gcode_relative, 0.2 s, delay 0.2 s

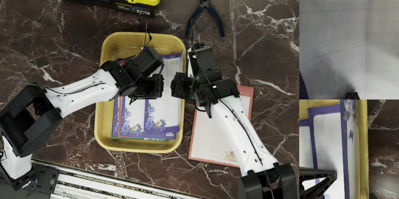R 333 -84 95, 21 37 -90, 12 -93 -35, 46. L 318 -26 29, 11 -47 -88, 12 -87 48, 0. Camera 74 -53 1078, 20 4 -98, 21 -98 0

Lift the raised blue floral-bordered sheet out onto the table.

T1 G91 G1 X0.1 Y-0.2 Z-2.1 A-0.1 B0.0 C-0.1 S0.2
T2 G91 G1 X0.0 Y0.0 Z0.0 A0.0 B0.0 C0.4 S0.0
